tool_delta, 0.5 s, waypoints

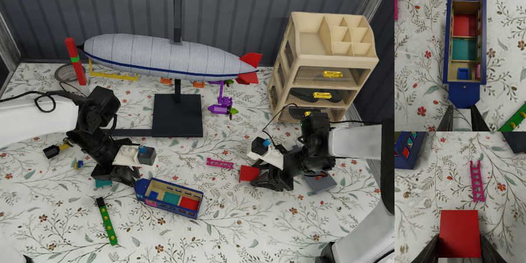R 188 667 400, -70 71 13, 19 1 98, 44. L -122 636 361, 51 85 -14, -25 -1 -97, 19. Camera 696, 4 78 63, 100 -5 0

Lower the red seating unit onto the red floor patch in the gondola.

R533501486498510537489 L542483496508531463493
